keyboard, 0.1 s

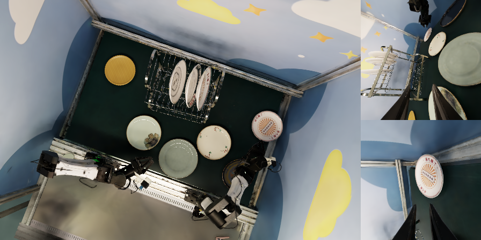R 424 1348 -32, 49 53 69, -22 84 -49, 26. L -153 1261 -115, 88 21 43, 1 89 -45, 42. Camera 1457, 0 100 7, 100 0 0

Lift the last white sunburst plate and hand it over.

R> d5 f1 w3
